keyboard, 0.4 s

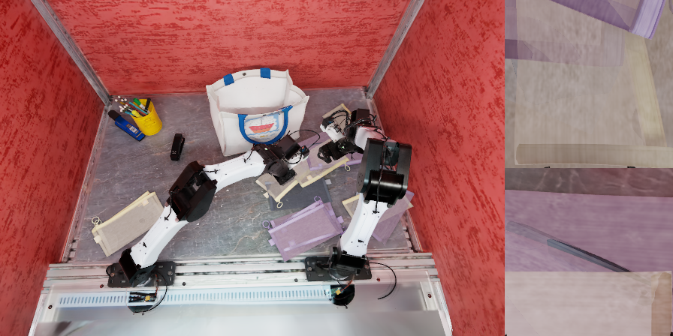R 291 907 553, -29 90 34, 84 6 55, 91. L 122 913 456, 38 90 22, 52 -1 -85, 45. Camera 934, -1 88 47, 100 1 0

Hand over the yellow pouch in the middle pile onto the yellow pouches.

R> a6 r1 s4 k1 j1 L> d1
